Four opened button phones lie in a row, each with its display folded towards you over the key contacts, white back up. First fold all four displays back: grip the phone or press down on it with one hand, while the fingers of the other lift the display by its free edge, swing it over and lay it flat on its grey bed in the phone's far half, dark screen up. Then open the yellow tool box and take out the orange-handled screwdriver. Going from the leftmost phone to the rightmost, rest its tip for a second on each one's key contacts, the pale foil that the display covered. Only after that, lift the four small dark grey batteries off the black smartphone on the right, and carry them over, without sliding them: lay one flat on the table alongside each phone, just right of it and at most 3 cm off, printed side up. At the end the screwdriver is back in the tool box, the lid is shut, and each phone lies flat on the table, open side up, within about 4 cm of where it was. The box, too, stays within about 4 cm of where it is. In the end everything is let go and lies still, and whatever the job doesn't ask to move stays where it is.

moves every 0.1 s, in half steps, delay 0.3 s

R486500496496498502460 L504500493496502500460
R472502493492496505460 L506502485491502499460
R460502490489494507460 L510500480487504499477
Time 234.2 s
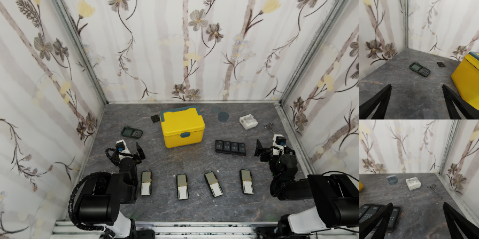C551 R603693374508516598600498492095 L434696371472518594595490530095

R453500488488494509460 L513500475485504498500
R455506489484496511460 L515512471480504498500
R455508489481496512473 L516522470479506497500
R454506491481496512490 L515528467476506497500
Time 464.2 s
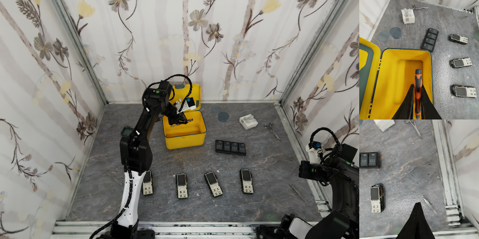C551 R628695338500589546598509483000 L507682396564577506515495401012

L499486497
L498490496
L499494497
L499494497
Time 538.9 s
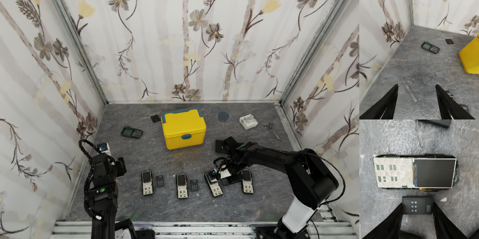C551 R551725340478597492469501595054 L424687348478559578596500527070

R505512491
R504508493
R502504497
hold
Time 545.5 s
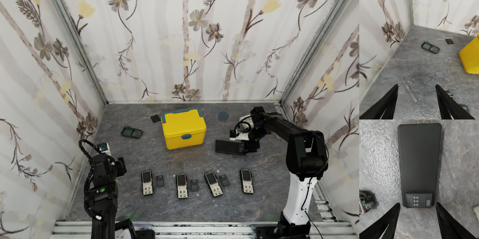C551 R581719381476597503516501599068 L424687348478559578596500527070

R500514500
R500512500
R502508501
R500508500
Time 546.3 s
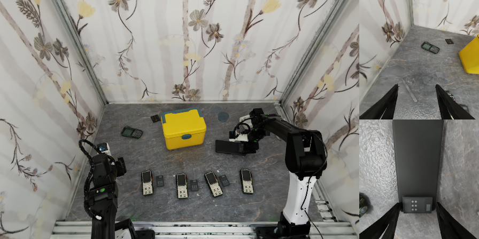C551 R581722381476597504516500599068 L424687348478559578596500527070

hold
hold
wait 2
R500500500501500498495
R500500500501500498495
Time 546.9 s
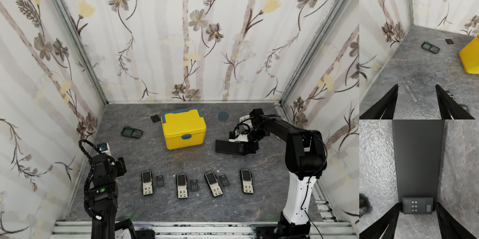C551 R581722381476597504516500599068 L424687348478559578596500527070

R500500500501500498494
R502498501501500498494
R502498501501500498494
R501498503501500498494
R501498503501500498494
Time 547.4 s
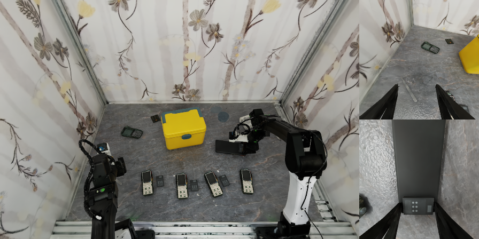C551 R581723381476597504516500599061 L424687348478559578596500527070

R501498503501500498494
R502498501501500498494
R502498501501500498495
R502498501501500498495
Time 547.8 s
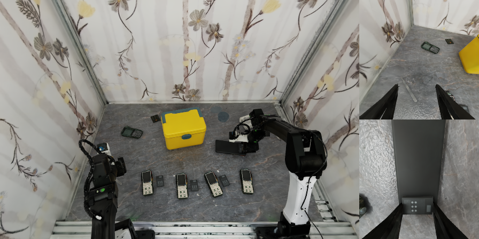C551 R581723381477597504516500599054 L424687348478559578596500527070

R502476501500500500507
R501454503
R501432503
R497416501
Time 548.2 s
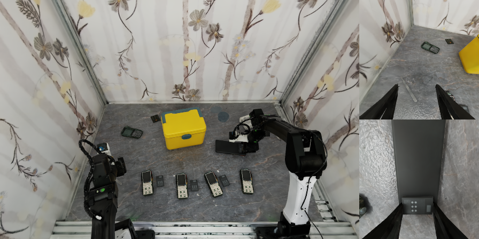C551 R581723381477597504516500599054 L424687348478559578596500527070

R496414495
R496414491
R500426472
R503436455
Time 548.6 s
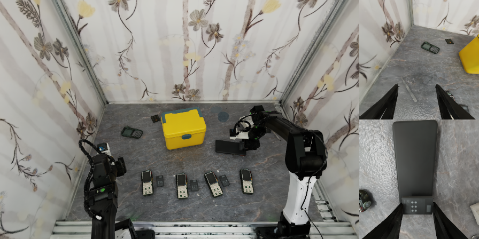C551 R582717382478598503516500599054 L424687348478559578596500527070

R510446429501496503500
R514456410500494504500
R516462411501494503500
R516468414501492503500
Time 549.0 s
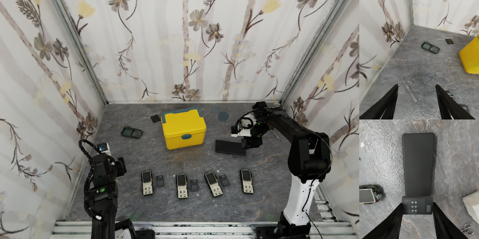C551 R582710380478598504516500599054 L424687348478559578596500527070

R515474416502492504500
R517478410502490504500
R518484408502490504500
R516486411504490505500
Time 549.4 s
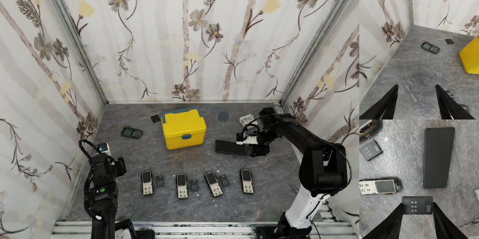C551 R585706366479598502515501599054 L424687348478559578596500527070

R515492413504490505500
R513504419504490505500
R510510429504488505500
R506514443504490505500
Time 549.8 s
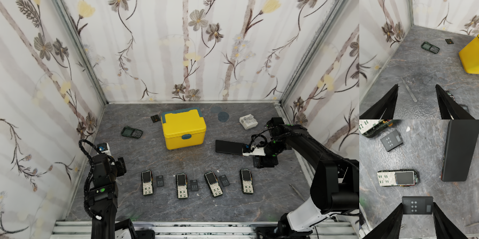C551 R589705351479598501513502599054 L424687348478559578596500527070

R501518463504490505500
R499520478506492506500
R497520489506494506500
R496514495507496504500
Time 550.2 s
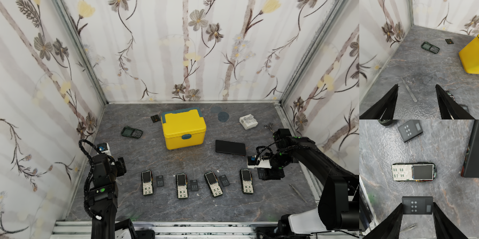C551 R592708339479598499511503599054 L424687348478559578596500527070

R495508501509496505500
R493508503509496505500
R493508503506496506500
R493510500504496505500
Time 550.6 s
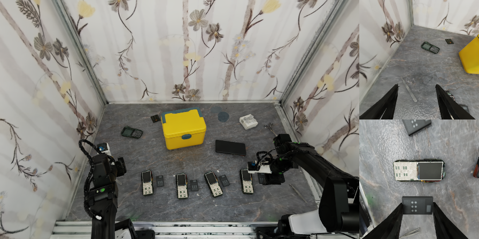C551 R593713336479598498510504599054 L424687348478559578596500527070

R493510500504496505500
R494510499501496505500
R492504498501496505500
R492500498501496505500
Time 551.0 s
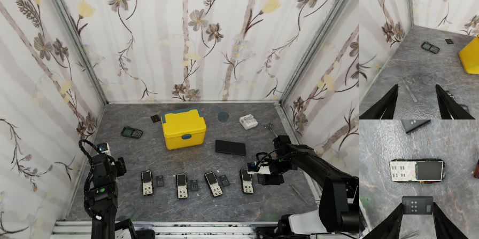C551 R593715337479598501509501600054 L424687348478559578596500527070

R493500496501498505500
R491500495499498506500
R491498495499498506500
R493498496500498504500
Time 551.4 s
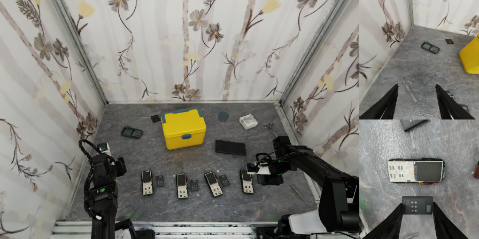C551 R593716337479598502509500600054 L424687348478559578596500527070

R493498496
R493498496
R495498497
R498498496
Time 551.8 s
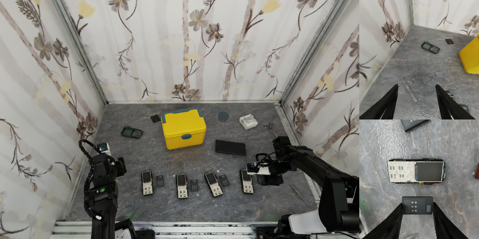C551 R592716337478598501509500600054 L424687348478559578596500527070

R498498496
hold
hold
hold
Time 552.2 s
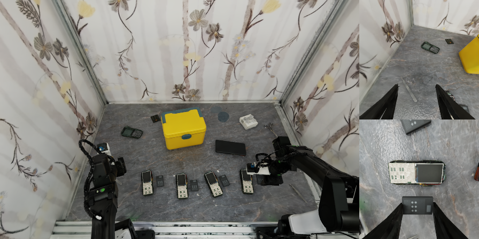C551 R592716337477597501508501600054 L424687348478559578596500527070

hold
hold
hold
hold
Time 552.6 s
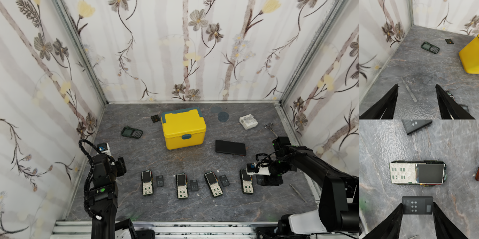C551 R592716336477597501508501600054 L424687348478559578596500527070

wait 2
R504510500
R508520498
R507530500
R506532506
R502530513
R502524515
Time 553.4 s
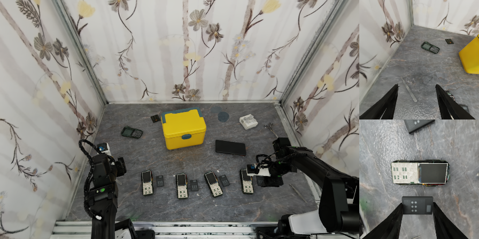C551 R592717335477597500509502600054 L424687348478559578596500527070

R503522514
R502522513
R501526510
R502526508
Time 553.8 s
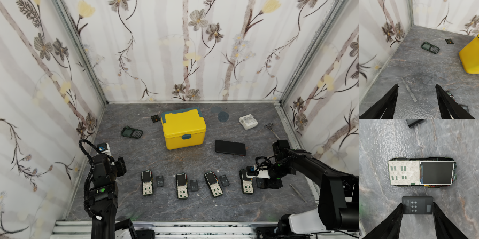C551 R592720335477597500509502600054 L424687348478559578596500527070

R501522510
R503516511
R503512511
R502510508
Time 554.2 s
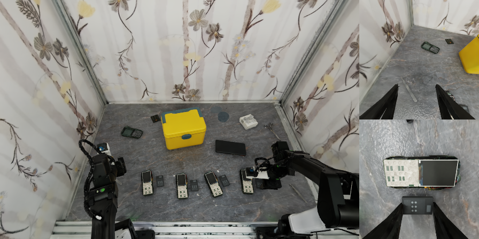C551 R592723335477597500509502600054 L424687348478559578596500527070

R500510507
R501510505
R501508505
R501504503
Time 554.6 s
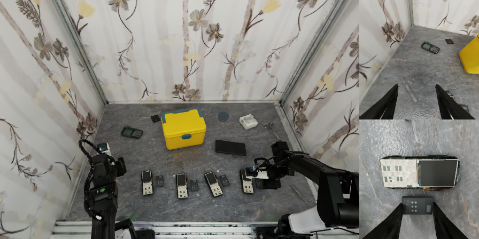C551 R592724335477597501509501600054 L424687348478559578596500527070

hold
hold
hold
hold
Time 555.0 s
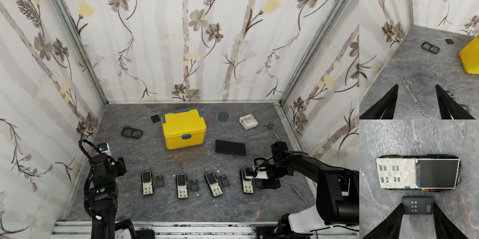C551 R592725336477597501508501600054 L424687348478559578596500527070

R500500500499498502515
R500500500499498502515
R500500500499500502509
hold
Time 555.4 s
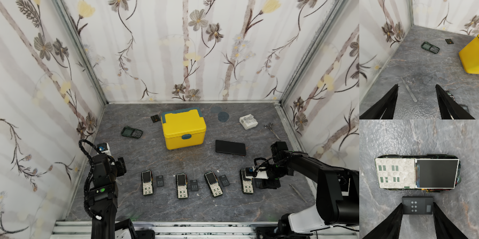C551 R592725336477597501508501600056 L424687348478559578596500527070

hold
hold
R500476500
R500454500
R501434503
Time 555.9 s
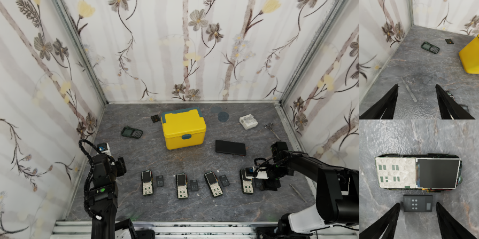C551 R592725336476597501508501600068 L424687348478559578596500527070

R500420504
R500424500
R501434491
R510450487496506500500
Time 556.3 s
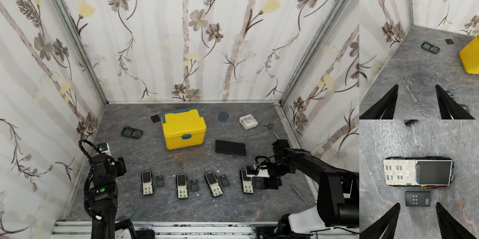C551 R592720337476597501508501600068 L424687348478559578596500527070

R521462489498510499500
R539462493498520499500
R549460496501526498500
R543462502503522499500
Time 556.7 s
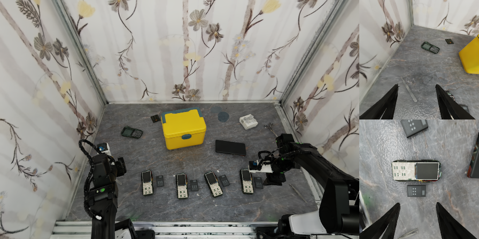C551 R593711337476597501510501600068 L424687348478559578596500527070

R537464501503518499500
R531468500501516498500
R528468500501514498500
R523472500503512499500
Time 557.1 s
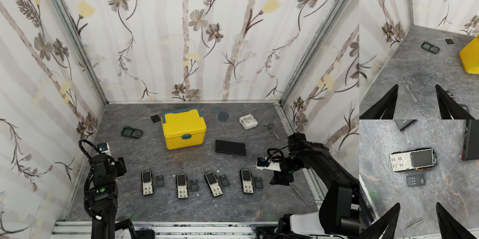C551 R601708336476597504522502597068 L424687348478559578596500527070

R519474500504510498500
R513478501504508498500
R512478503504508498500
R516476505504508498500
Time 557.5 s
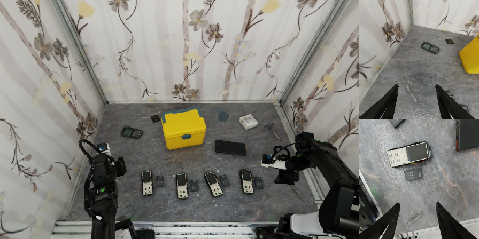C551 R605705336476597505530503595068 L424687348478559578596500527070

R519476504504510498500
R517476503504510498500
R511480502502506497500
R503484502
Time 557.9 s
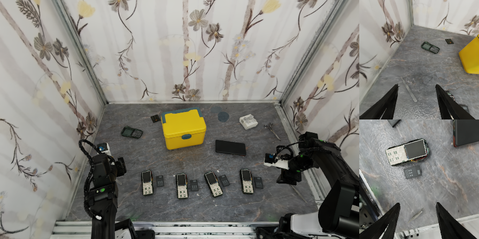C551 R607704336476597506533502594068 L424687348478559578596500527070

R503484502
R503486502
R503486502
R502488504
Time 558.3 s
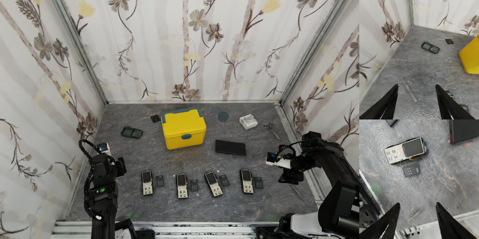C551 R609703336477597506535502593068 L424687348478559578596500527070

R502492501
R503496499
hold
hold
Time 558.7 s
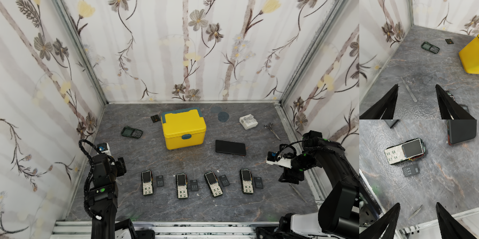C551 R609702337477597508536501593068 L424687348478559578596500527070

hold
hold
hold
hold
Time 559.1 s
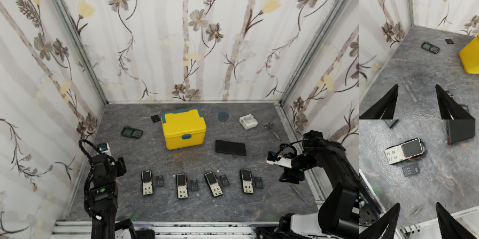C551 R609701337478597508537501593068 L424687348478559578596500527070

hold
hold
hold
hold
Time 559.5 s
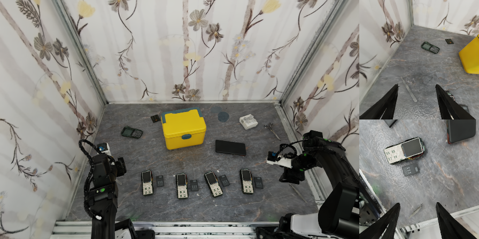C551 R609701337478597508537501593068 L424687348478559578596500527070

hold
hold
hold
hold
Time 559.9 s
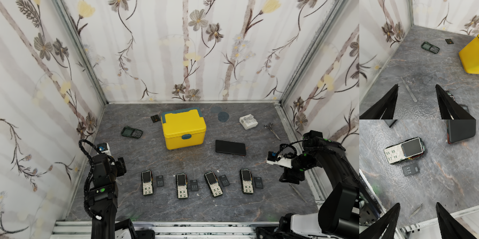C551 R609701337478597508537501593068 L424687348478559578596500527070

hold
hold
hold
hold
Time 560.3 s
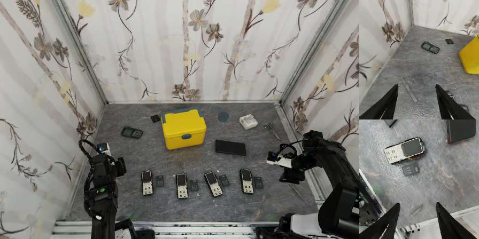C551 R609701337478597508537501593068 L424687348478559578596500527070

done
